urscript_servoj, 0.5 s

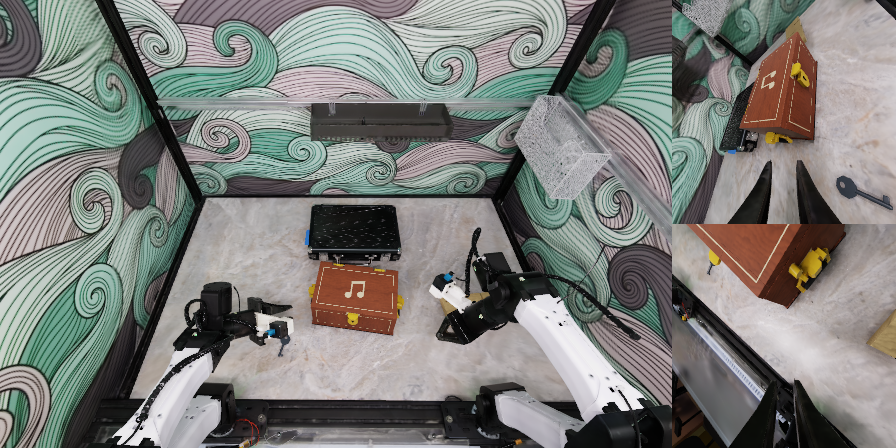R joints 7 62 49 -73 -29 -22, 153 -204 143, 2 48 -88, 51 -76 -41, 19. L joints -3 48 18 -13 50 83, 212 166 126, 44 -78 -44, -75 -5 -66, 25. Camera -139 40 871, 65 1 -76, 0 -100 0
servoj([0.1206, 1.0904, 0.8634, -1.2762, -0.5022, -0.3925]) # right
rq_move(204) # right
servoj([-0.0460, 0.8404, 0.3087, -0.2308, 0.8730, 1.4476]) # left
rq_move(186) # left

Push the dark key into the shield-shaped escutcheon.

servoj([0.1308, 1.1010, 0.8624, -1.3025, -0.5225, -0.4063]) # right
rq_move(202) # right
servoj([-0.1350, 0.8389, 0.3985, -0.4823, 0.6884, 1.0695]) # left
rq_move(188) # left
